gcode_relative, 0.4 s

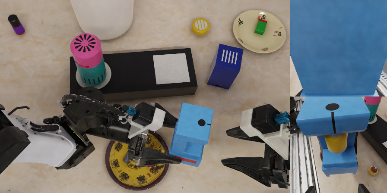R 143 -165 224, 20 83 -51, 95 -30 -11, 52. L 170 -77 163, -25 -97 -1, -97 25 2, 64. Camera 3 -2 745, 41 -2 -91, -1 -100 2

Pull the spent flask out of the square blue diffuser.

T1 G91 G1 X0.3 Y0.0 Z0.4 A0.0 B0.2 C-0.1 S51.6
T2 G91 G1 X-0.9 Y0.6 Z-0.8 A0.2 B0.3 C0.2 S23.4
